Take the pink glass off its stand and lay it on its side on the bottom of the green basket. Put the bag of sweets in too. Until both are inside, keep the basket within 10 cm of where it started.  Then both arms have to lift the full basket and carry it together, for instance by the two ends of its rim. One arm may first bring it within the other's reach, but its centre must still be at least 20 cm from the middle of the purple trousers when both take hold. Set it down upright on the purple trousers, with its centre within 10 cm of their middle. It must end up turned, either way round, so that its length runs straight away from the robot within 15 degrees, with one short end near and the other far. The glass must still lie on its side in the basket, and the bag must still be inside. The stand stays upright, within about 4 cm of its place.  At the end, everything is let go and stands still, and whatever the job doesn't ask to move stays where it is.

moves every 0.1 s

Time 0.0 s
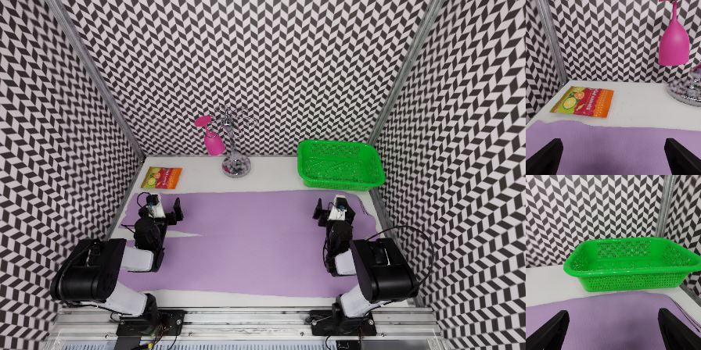C550 R565685374515508599599502485091 L404685378490511599599502510091

L515496519503506495500
L530493539506511491500
L540493555506515488500
L546490560507517488500
L545490557507517488500
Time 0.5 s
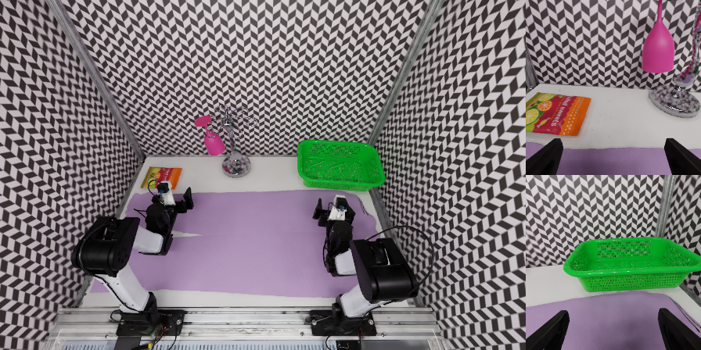C550 R565685374515508599599502485091 L414687394502510600600493498091

L544493556506516488500
L545495556505516488500
L546495556505516488500
L543493556506515490500
L539492556507513492500
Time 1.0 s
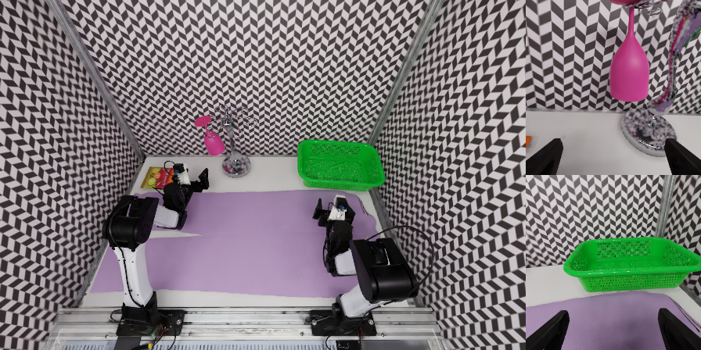C550 R565685374515508599599502485091 L429684419520499598596481480091

L527496537504509495500
L517499517502506497500
L510503502499504498500
L507503501499503499500
L507503501
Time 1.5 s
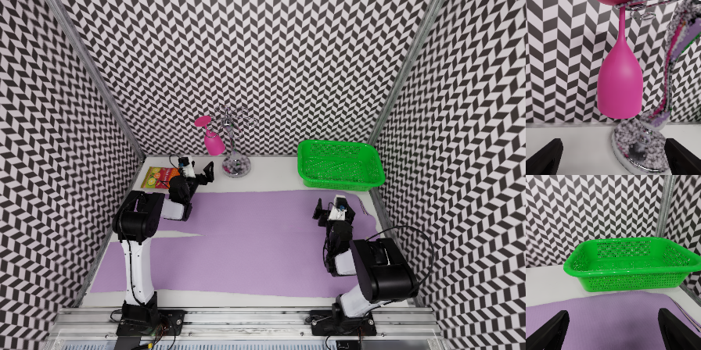C550 R565685374515508599599502485091 L433683425525495597594479475091

L507503501
L506503501
L504502501
L502501501
hold
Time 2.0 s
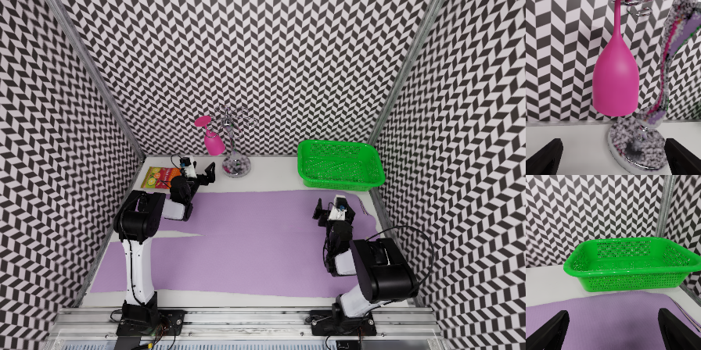C550 R565685374515508599599502485091 L435684425527495596594478473091

hold
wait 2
L505502515502500500500
L510505529503500499500
L515506539505500499500
L516508539505500498500
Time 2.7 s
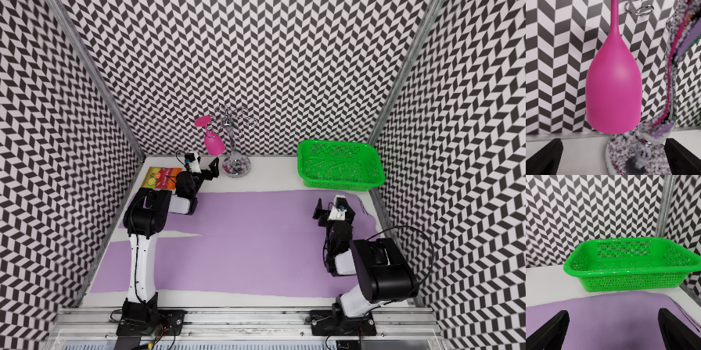C550 R565685374515508599599502485091 L439685435528490595593479470091

L513505535506499498500
L509502533507499497500
L506499530507498497500
L505498529508498497500
L504499524507498498500
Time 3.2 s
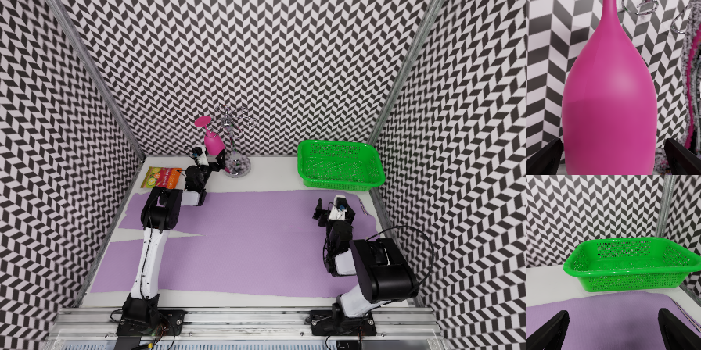C550 R565685374515508599599502485091 L444685449529478593592479467091

L504501520507498498500
L502503512503498499500
L500503506
L498502501500499499480
L497499501500498499480
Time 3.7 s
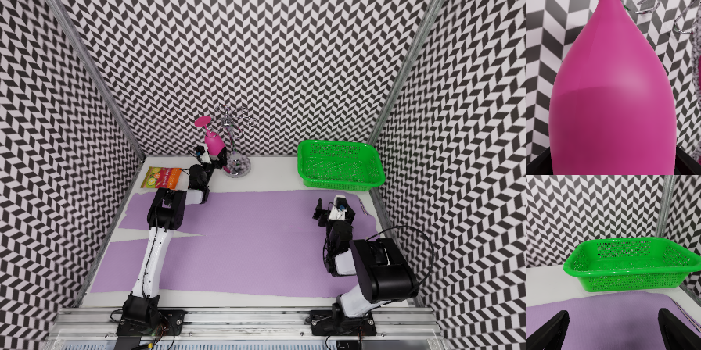C550 R565685374515508599599502485091 L445686453529474592592480466082

L497499501500498499488
L497499501500498499489
L497500501500499500489
L498500501
L500502501499500502490
L501505501499501503490
L498500501499501509490
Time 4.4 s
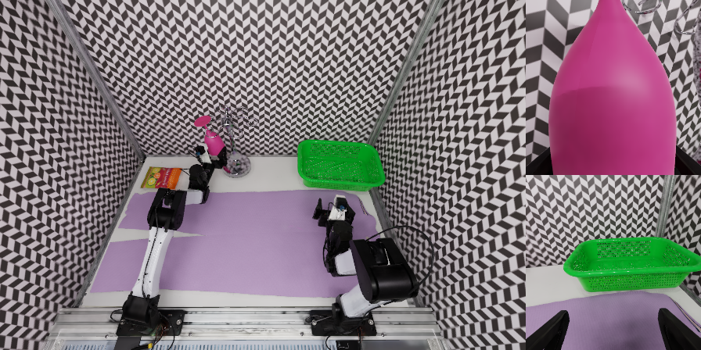C550 R565685374515508599599502485091 L445686453528474593592480467082

L496494501499502514490
L490489501500502519490
L489483501500503522490
L488478498501502520490
L488472495502502515490
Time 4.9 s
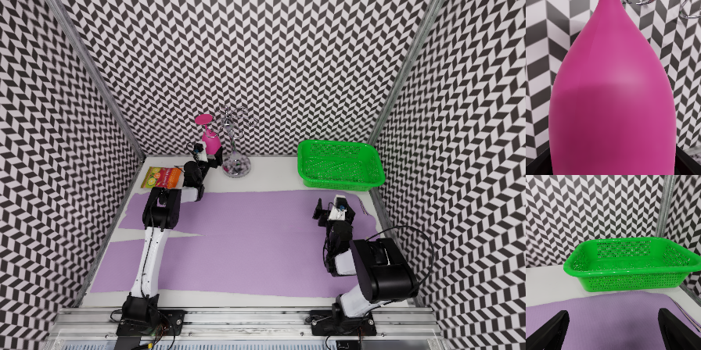C550 R565685374515508599599502485091 L440685454530480593595495468082

L494473494503502510490
L498474495503502507490
L500475495504502504490
L500475495504502503490
L500475495504502503490
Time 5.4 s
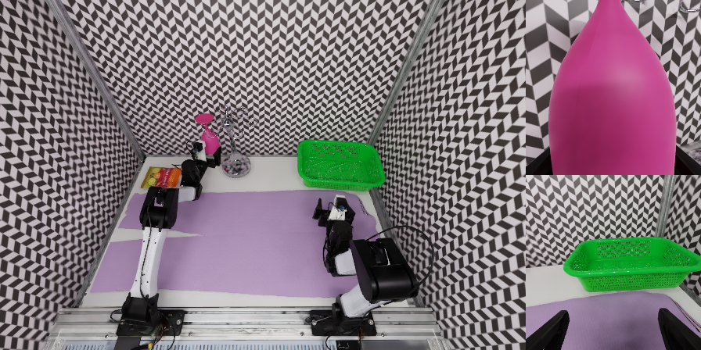C550 R565685374515508599599502485091 L439685454531482593595500468082

L500475495504502503490
L500476495504502502490
L498478497504501501490
L497486498503500500490
L497495500
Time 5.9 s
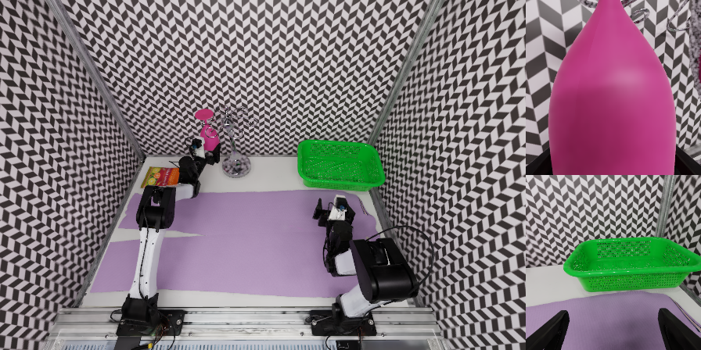C550 R565685374515508599599502485091 L440678453534480592594503466082

L499503500
L500504500
L500504500
L500503500
L500503500
L500503500
L500503500
L501504500
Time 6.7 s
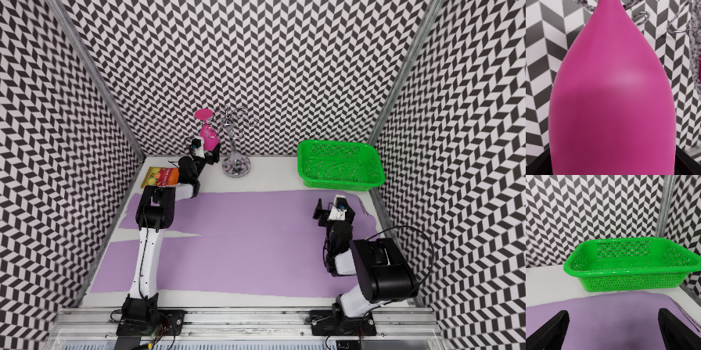C550 R565685374515508599599502485091 L439677453534479592594503466082

L501504500
L501504500
L501504500
L500504501
L500504501
L500503501
L500503501
L506505501501499503490
L512506502502499505490
L519506502501499505490
L527506502500499504490
L529503504499501504490
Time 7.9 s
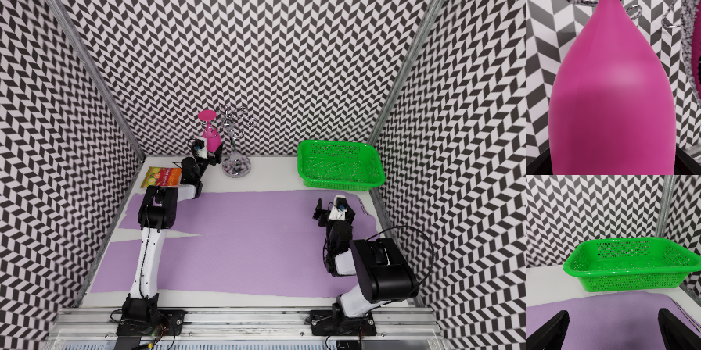C550 R565685374515508599599502485091 L443678453534479592594506467082

L527503507498501504490
L518506513497501503490
L510511517496500502490
L505515520494500501490
L504516520493500501490
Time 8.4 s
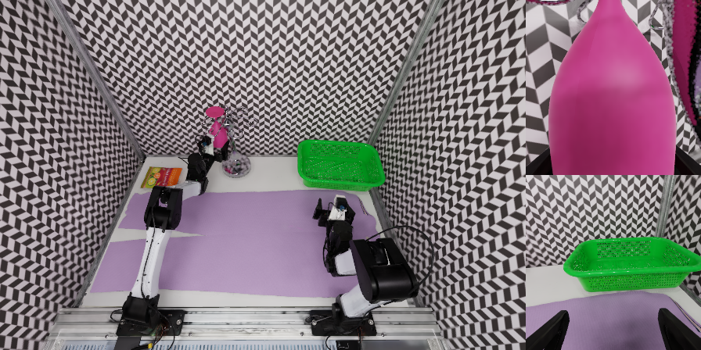C550 R565685374515508599599502485091 L449677457536479591593508465082

L501513520494501499490
L499509520496501498490
L494505518498501497490
L491503515499501496490
L483503511500501496490
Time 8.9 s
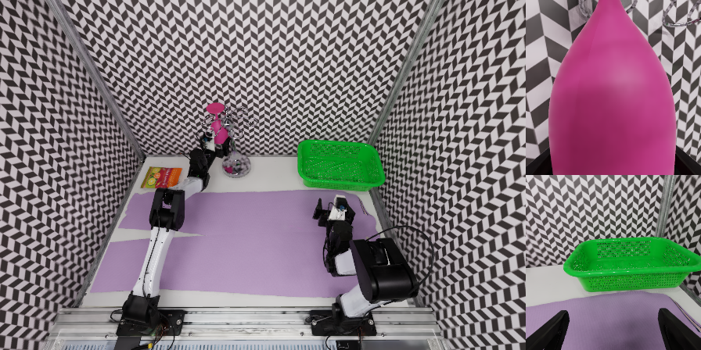C550 R565685374515508599599502485091 L449676463536478591593505465082

L477503508501501496490
L473504503501502497490
L472502500502502497490
L469506496500501499490
L467514493497499500490
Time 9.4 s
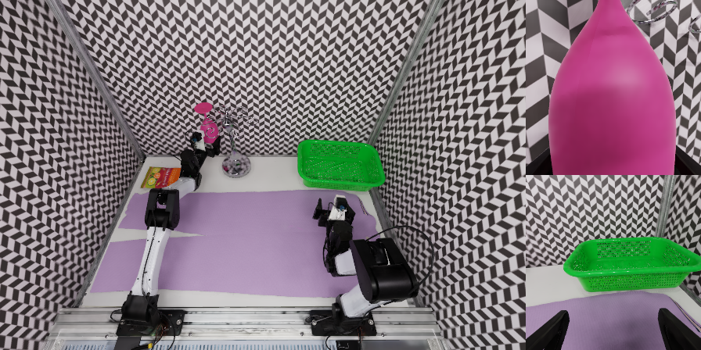C550 R565685374515508599599502485091 L437679464534477591594502466082

L478513494496500500490
L489493495
L499474497504502500490
L502473497505502500490
L504472497505502500490
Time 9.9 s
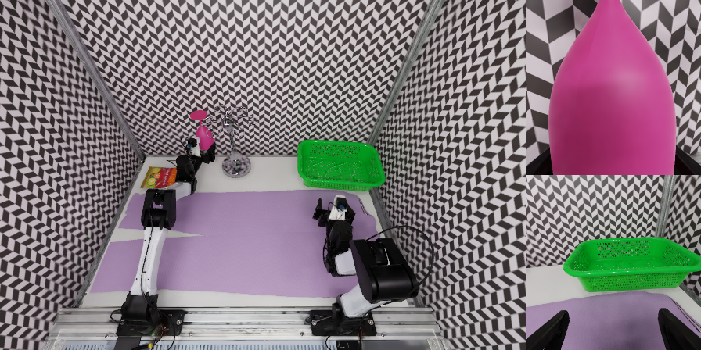C550 R565685374515508599599502485091 L431687463532482593595500467082

L503472497505502500490
L502474498504501500490
L502478498504501500490
L501488499
hold
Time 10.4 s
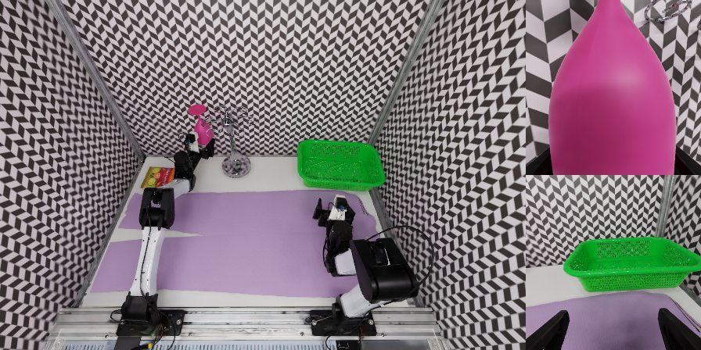C550 R565685374515508599599502485091 L432678462533477591594502466082

L501508501
L501509501
L500508501
L500508501
L500508501
L500508501
L500508501
L500508501
L500507501
L500507501
L500507501
L500506501
L500506501
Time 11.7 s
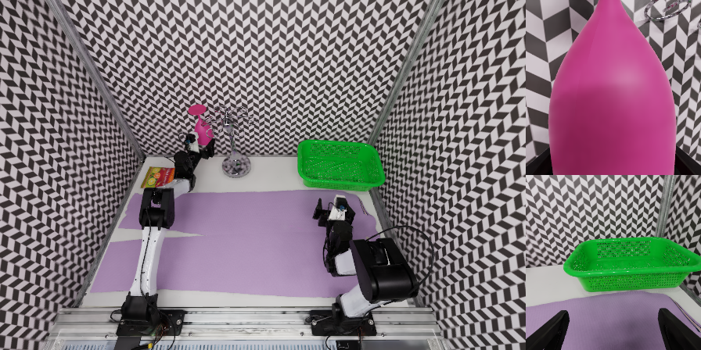C550 R565685374515508599599502485091 L432678462533477591594502466082

L500505501
L500505500
R483501499495493504495 L487496483500502500490
R465503498489486508495 L473488466500504500490
R452493497489482511492 L468484445496503501490
R445486499491480512494 L464459435498501502490
R446484501491480512492 L477459426496501504490
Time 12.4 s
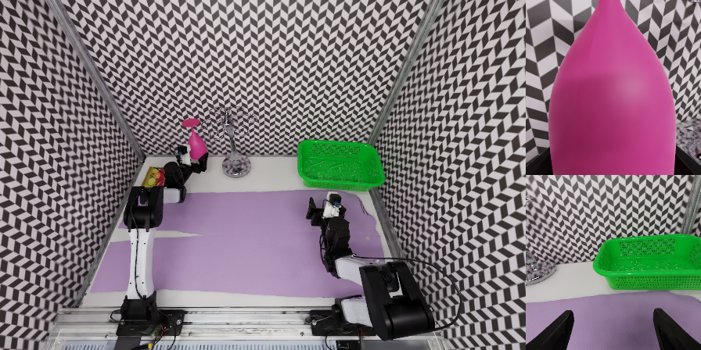C550 R552679374498513599599510501080 L423689445535495594594495465082

R447485500491480511494 L493457422496502505490
R448481500492480511492 L507464418494503508490
R447476499494480511495 L516473416492504510490
R447473499495480512492 L522479419491505510490
R447470498496480512494 L527484421491505510490
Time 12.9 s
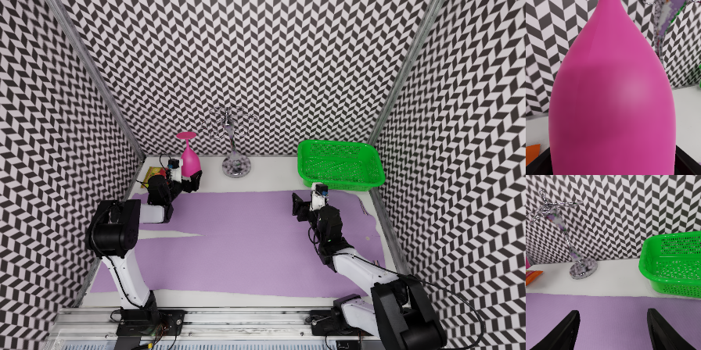C550 R533671374472517594594523524068 L426682411538513592593495462082

R447469498496480512492 L539483434496507508490
R447466497497480512494 L548482445500508506490
R446466497497480512492 L562487461503511504490
R446468497496479512494 L570493469504512502490
R449469500497481510492 L575499474504513501490
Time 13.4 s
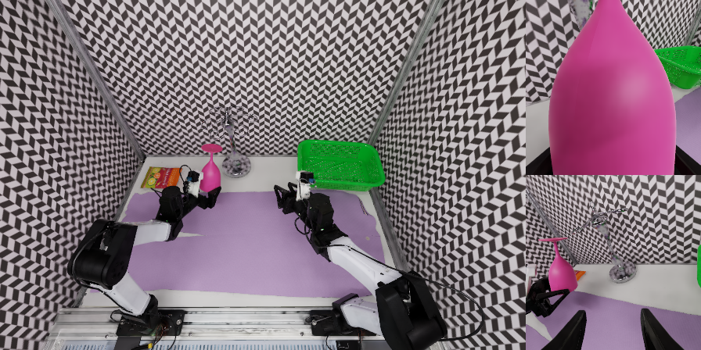C550 R513658374448513584582536545055 L452680391553518583584498446082

R452466502499483509495 L577501476503513501490
R467474501500488506500 L578505477502514501490
R480484499500493504500 L579506477502515501490
R491494498499496502500 L552495488504510499490
R493496499 L523488498505504498490
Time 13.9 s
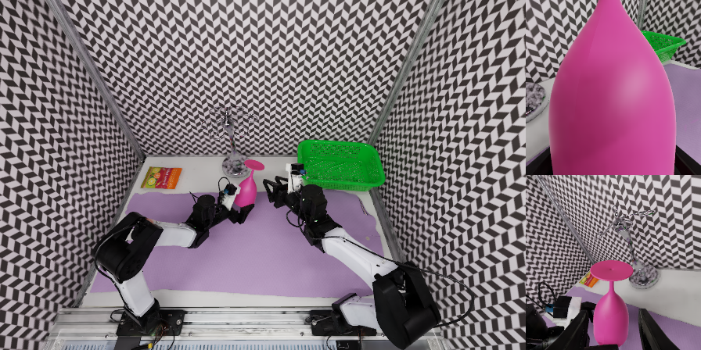C550 R504652375439509578574540554051 L483687379570523567569497428082

R494496499 L502483506506499498490
R494495500 L496482509506497498490
R495495500 L497482508506497498490
R496496500 L497482508506498497490
R498498500 L497483506506498498490
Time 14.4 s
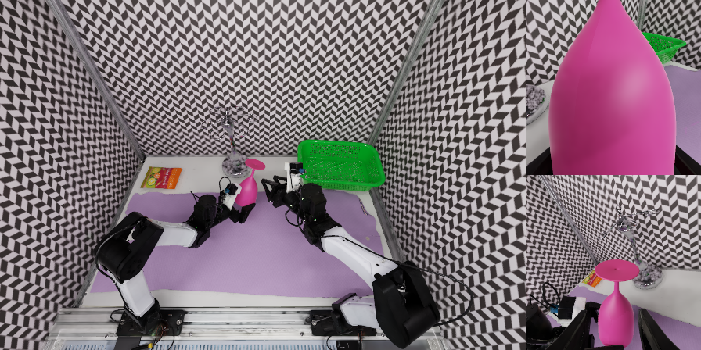C550 R503651374437509577573541555051 L483686380570521568570498429082

L498486504505499498490
L500491502503500499490
L500493500
L500495500
L500496499
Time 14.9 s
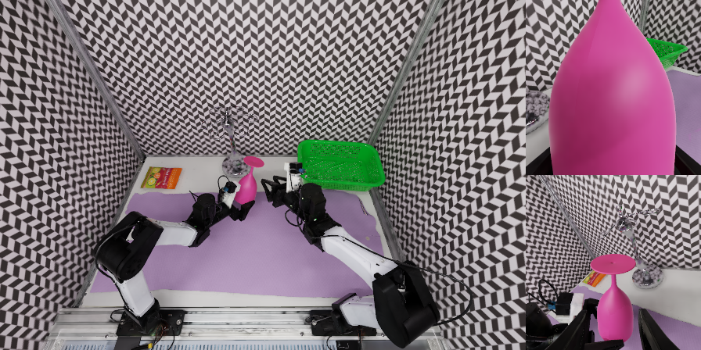C550 R503651374437509577573541555051 L483684381569519570571499429082

L500497499
L500497499
L500497499
hold
hold
L500502500
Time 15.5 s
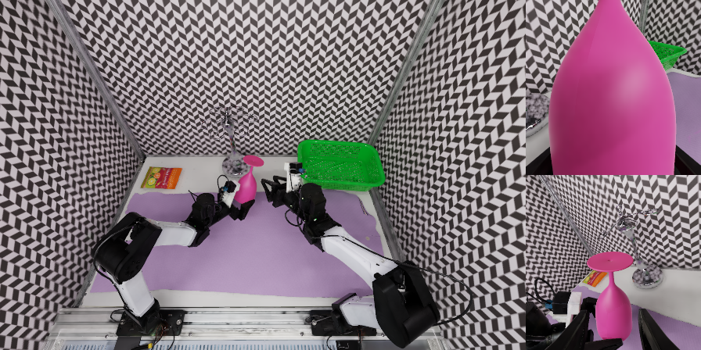C550 R503651374437509577573541555051 L483682381569518570571500430082

L500503500
L500502500
L500502500
L500502500
L500502500
L500502500
L500502500
R491499512501502499500 L500502499
R481499525503503498500 L501502499
R471503532502502497500 L501502499
R470506534502501497500
R476503529502501498500
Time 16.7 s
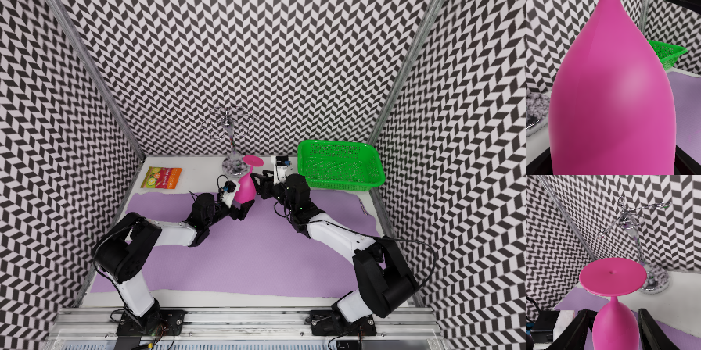C550 R492654384436512576573541555051 L483682381569518570571500430082

R480499525503501499500
R484497520503501499500
R485497518503501499500
R491498511
R497500506
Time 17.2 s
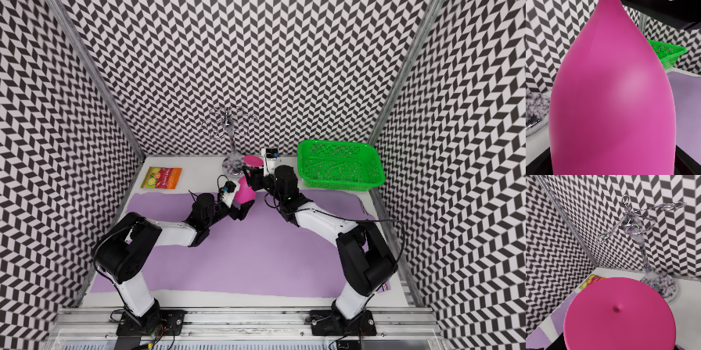C550 R486653391436511576573540556051 L483682381569518570571500430082

R501501502502501499460
R501500502502501499460
R501500502502501499468 L499502500
R500498500502500499488 L499503500
R499498500502499499492 L500503499
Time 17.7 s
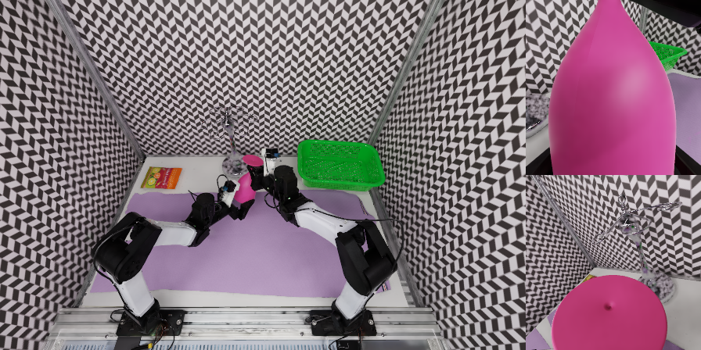C550 R486654392437512577574540554009 L483682382569517570571500430082

R499498500502499499492 L501503499
R500498500502500499492 L500503499
L499503500
L500503500
L500503499
L500503499
L500503499
L500503499
L500503499
L500503500
L500503499
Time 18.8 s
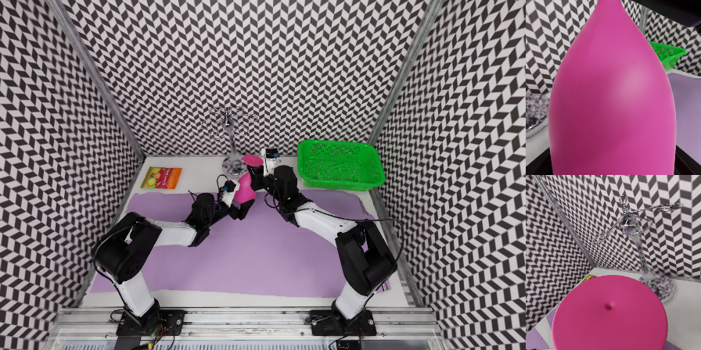C550 R486654392437512577574538555009 L483682382569517570571500430082

L500503499
L500503499
L500503500
L500503500
L500503500
L500503499
L500503499
L500503499
L499503500
L499503500
L500502499
L501503499
L500502499
L499502500
L500503500
L500502499
L501503498499501501514
L502504497499502501510
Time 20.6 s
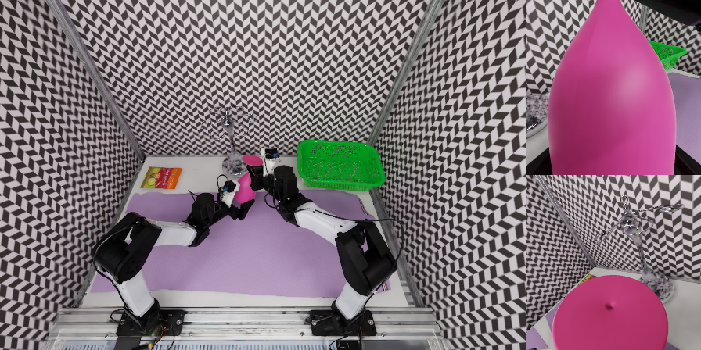C550 R486653392437511577574537556009 L483683381569519569571500429086

R498499498500498501492 L487505480498503503508
R496501496499496501492 L472501464499504504500
R510511509498495497492 L453499466502504510496
R526523523496495493492 L442488483507502514500
R546530533495498483492 L432484509513501521489
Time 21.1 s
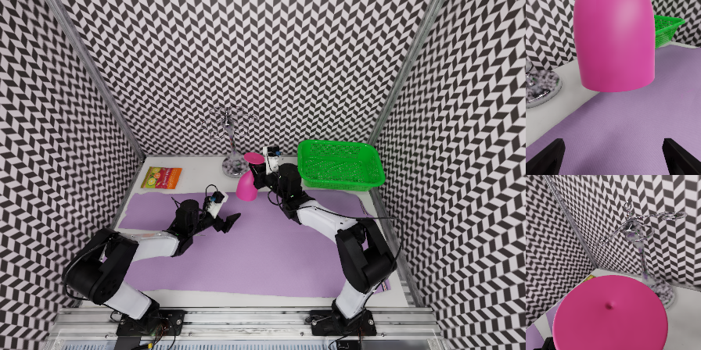C550 R490653396435510575573533559009 L467687372567531567568508427085

R557530535496501475492 L427494517513502529491
R559524524498500465492 L425504521512504535487
R560521517500498457492 L426503524513505538492
R561524512499497452492 L425499526515506540488
R564526509498497449492 L424499527515506541491
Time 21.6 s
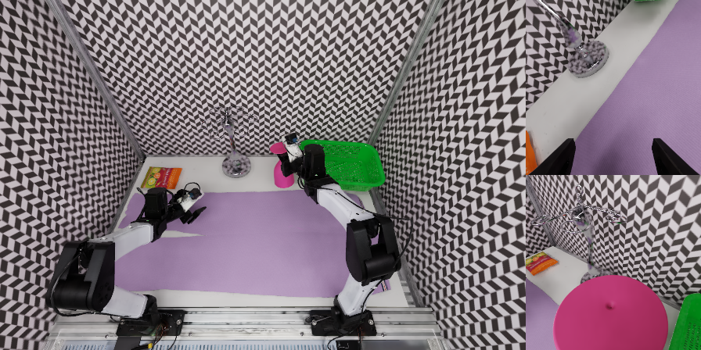C550 R517654410448528581583493555009 L433691381549550572558543431066

R565528508498497448492 L423500529515506542487
R566530508497497447492 L421503531514506543491
R567533510497498446492 L419501534515505544487
R569533511496499446492 L416498537516503545491
R570527512498500447492 L414495538516502546488
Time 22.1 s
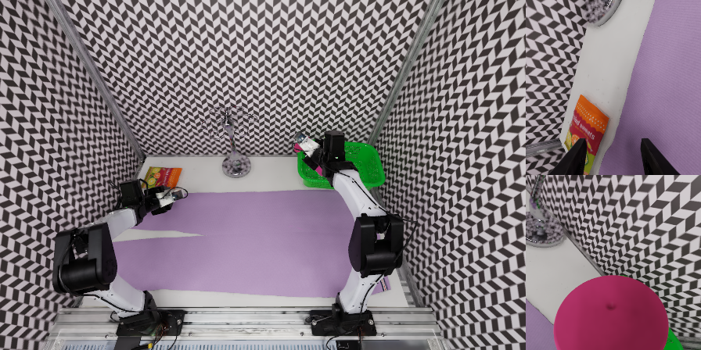C550 R542655418473545585562440551009 L402695391525560576524572435046

R571520515501501448492 L413494538516501546492
R571517515501501448492 L428495538515499536492
R571516515501501449492 L444497537514497525500
R563526514496499457492 L466501536511497514500
R557535513492498465492 L479503535510497508500
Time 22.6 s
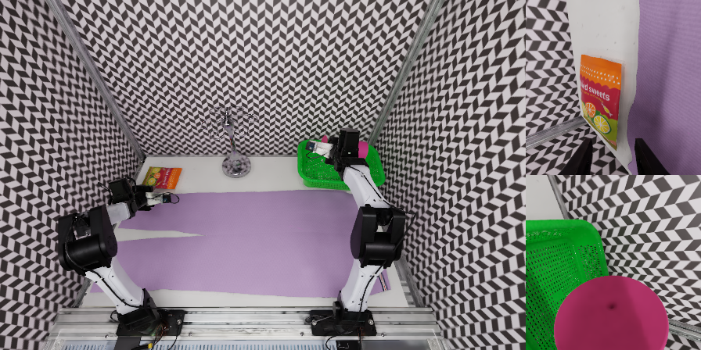C550 R568659425501548588516413547009 L382704400508561579498580439037

R547549515486498478492 L486507533508497504500
R540560516482498489492 L489511530506497502500
R537564519480500497492 L491503524506497502500
R535567518479501501492 L491493519507497502500
R527563517483502503492 L492483516508497503500
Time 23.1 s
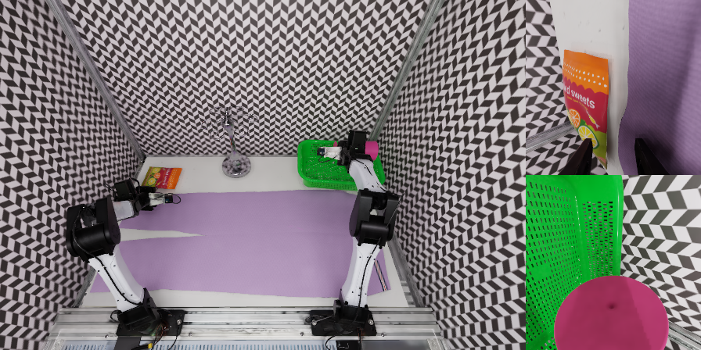C550 R586677437510557581503418557009 L380711405507562578498579438037

R518559514486502503492 L493483515508497502500
R507558509488501504492 L493484514508497502500
R503556507490501504492 L493484514508497502500
R500550501491501504492 L494486513507497502500
R499542499493500503492 L496491509505498501500
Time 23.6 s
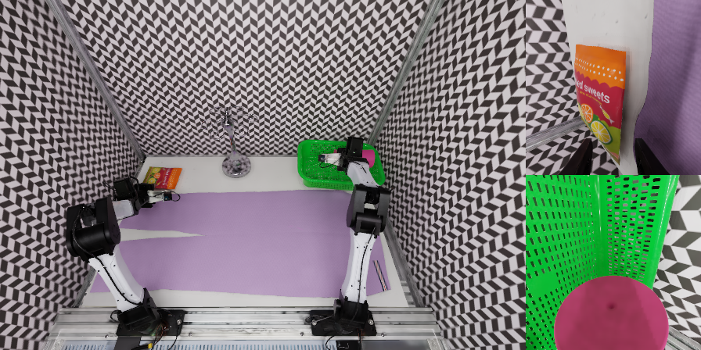C550 R590696443511564576505423564009 L378708408505557582497582443037

R498537494493500503492 L499496505
R498537490492501504492
R497535488491501504492
R497535486490501504492
R497532486490501504492
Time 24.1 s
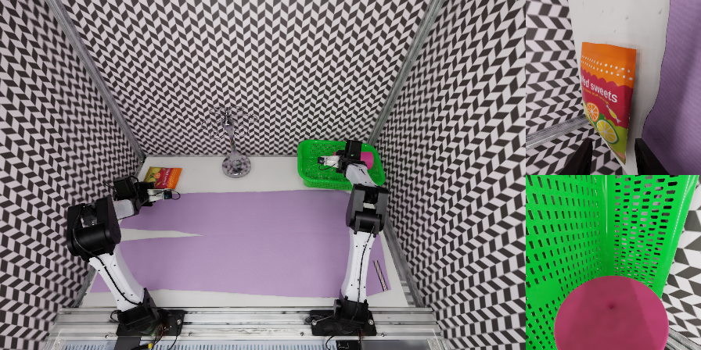C550 R590699444511563577504422563009 L378707409504556583497583444037

R497529487491501504492
R497527488491501504492
R497527487491501504492
R498525488491501504492
R498520489492501503492
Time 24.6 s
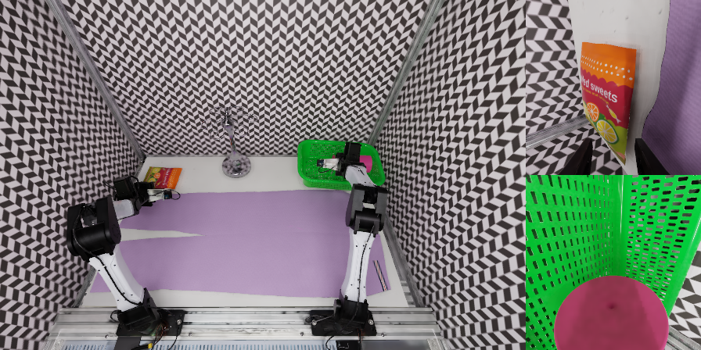C550 R590704442510567574505426567009 L378707409504556583497583444037

R498512493495501503492
R498504496
hold
R500498500
R500497501
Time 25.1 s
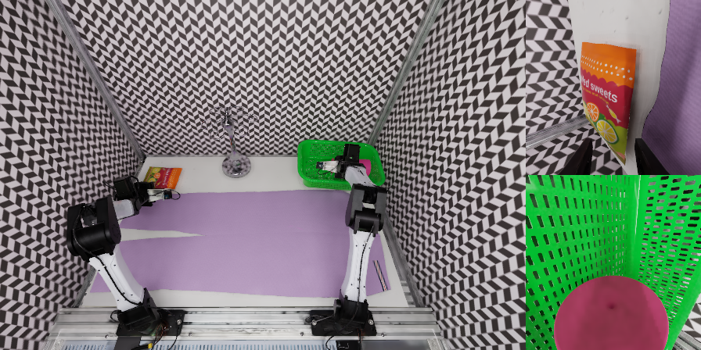C550 R589707440509570571508429570009 L378707409504556583497583444037

R500496501
R500496501
R501496501
R501497501
R500496501
R500497501
R500497501
R500497501
R500497501
R500497501
R501497501
R500497501
R500497501501499499526 L501510509498499500500
R500497501501499499526 L502520519497499501500
R500498500500499500520 L502524520496499500500
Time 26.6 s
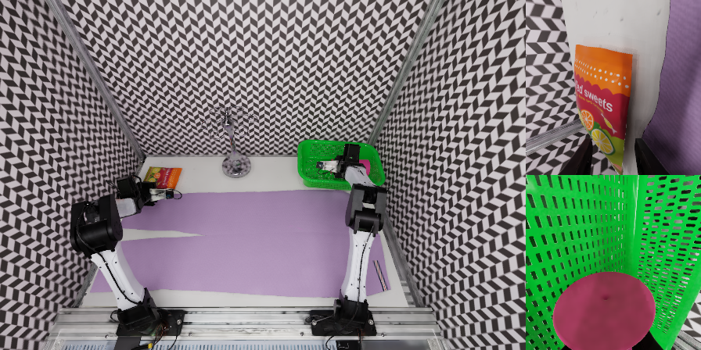C550 R589707441509570571508428569033 L379711412505558582497582443037

R499500498 L501521515497499500500
R498494492498499500500 L498511507498498500500
R497488485497499500500 L496508503498497499500
R497478479496500500500 L497508505498497499500
R496466476496500500500 L498507509499497499500
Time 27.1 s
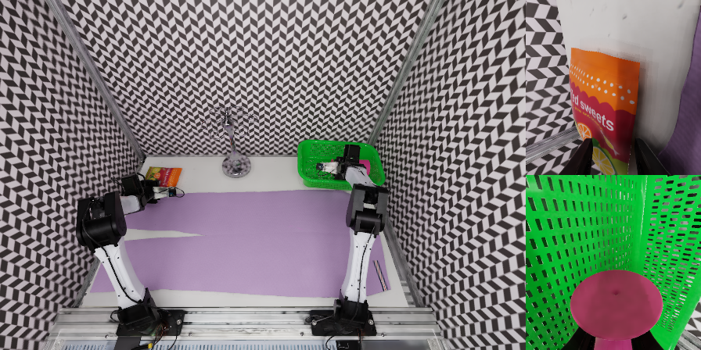C550 R588706437508572569508430571034 L379713416505557582496582443037

R497450476497500500500 L499506513
R497444474496500500500 L499505514500498499500
R496436480500501503500 L499508509
R494429488505502506500 L498510504
R483438486509507519506 L498512501498498499491
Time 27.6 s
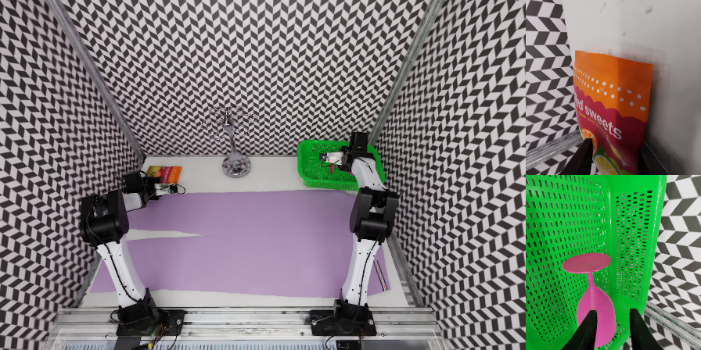C550 R587683432507570572510428569035 L379713421505555583496583445035

R472450479510512532506 L498514501498498499491
R463466469509514541508 L499515501498498499488
R459476468508516545506 L499514501497498499493
R458478470508516547509 L499515500497498499489
R455475473509516548506 L499515499496498499492
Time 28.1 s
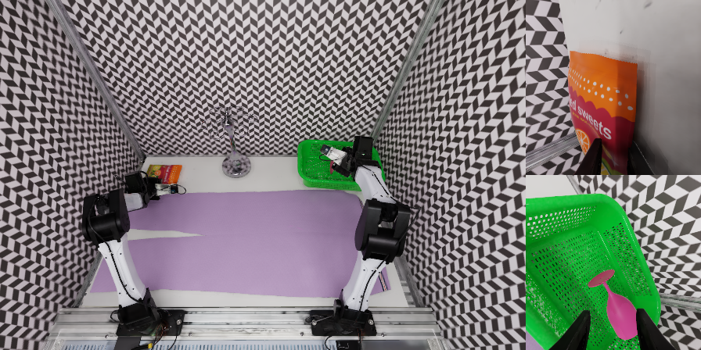C550 R575674419491563577553437557049 L379715422505555583496584445019

R454471474511517548508 L499514499496498499489
R456468474512518548506 L500513499496498499492
R458467475512518548509 L500512499496498499486
R460466476512519548506 L500511499496498499488
R459472473510516546508 L500514496494498498493
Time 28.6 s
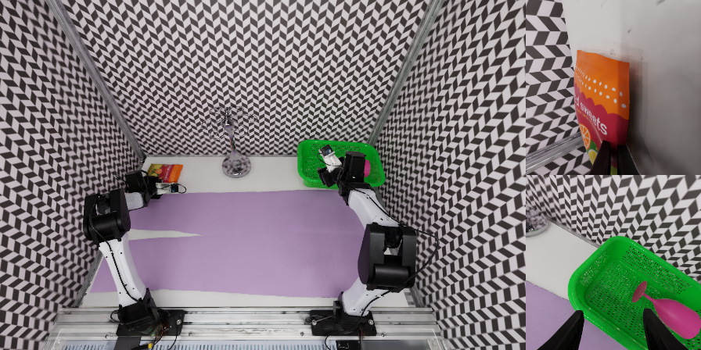C550 R558668405479546586589473537062 L379714424505554584495584447004

R458478470508514543506 L502522491491498497500
R473482481506511531500 L504505481491500497500
R489484494505509519500 L506489472490501497500
R502485504504507510500 L512476461491505498498
R505492504503506505500 L518464453493509498498
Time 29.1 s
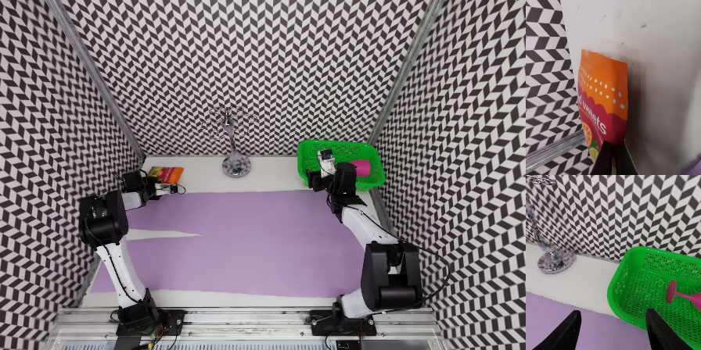C550 R548665398473535590596499529066 L382711417508559581495581442003

R504495502502504503500 L519458453498511499498
R504496502502504502500 L518451458503511500499
R503498501501503501500 L510458474506508501499
L502466488507504501499
L498477498506502501499
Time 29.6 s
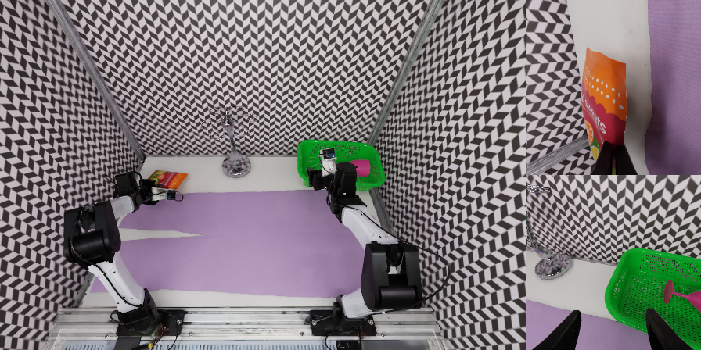C550 R549664399476533591597501525066 L388702405516560578490580440002

L497484498504501500499
L497484499504501500499
L496483500505500501499
R498499499 L497483500505500501499
R498499499 L498485501505500501499
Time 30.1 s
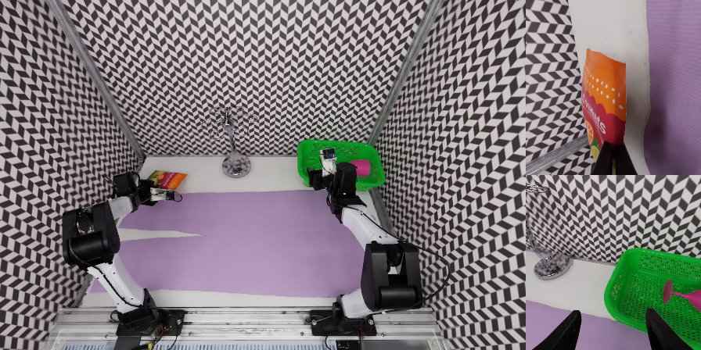C550 R549664399477533591597501525066 L388700404517560579490580441002

L499488502504500501499
L499494503
hold
hold
hold
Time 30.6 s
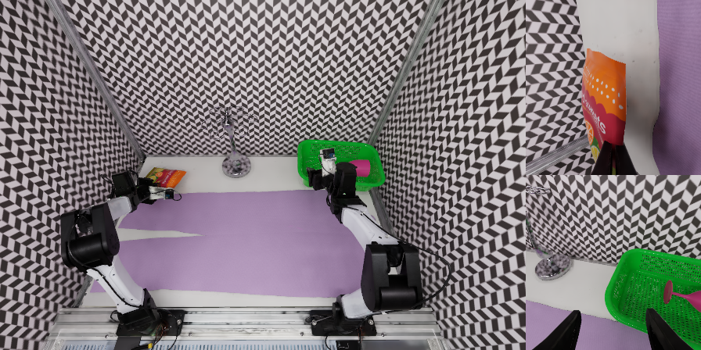C550 R549663399476533592597501525066 L387697405516557580489582444002

hold
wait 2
L500502500
R481506490494498518500 L527493493502507499499
R461510480489496537500 L554485485505514497499
R448514471485495548500 L574478478506519497499
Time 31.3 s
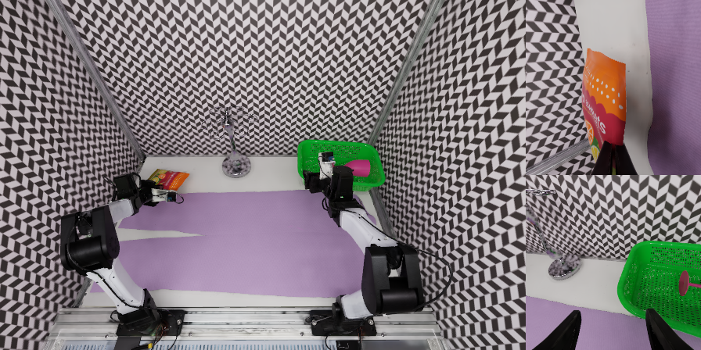C550 R543667395470535589595519525066 L394697401521557580487582445002

R443511470484495552500 L585471478508521496499
R445508471484495553500 L582470480509520497499
R447506473485496553500 L577475479508517497499
R448505473485496553500 L575481478506516497499
R448503474486497553500 L576484478506515496499
